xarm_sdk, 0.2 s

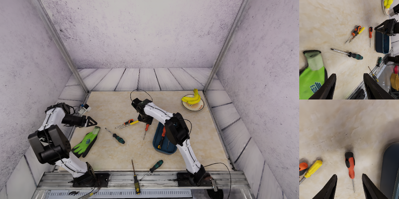R 369 -23 67, 19 -8 -98, -38 -93 1, 47. L 299 334 158, 22 -64 -74, -25 -77 59, 51. Camera -131 -44 889, 66 0 -75, 0 -100 -1
right.set_servo_cartesian([368.9, -23.0, 67.4, 179.6, -11.7, -22.1])
right.set_gripper_position(458)
left.set_servo_cartesian([298.6, 333.8, 157.6, 141.4, -19.4, -3.5])
left.set_gripper_position(497)

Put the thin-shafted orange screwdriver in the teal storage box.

right.set_servo_cartesian([369.1, -23.9, 66.6, 179.6, -11.7, -21.2])
right.set_gripper_position(462)
left.set_servo_cartesian([298.4, 333.7, 157.6, 141.4, -19.4, -3.6])
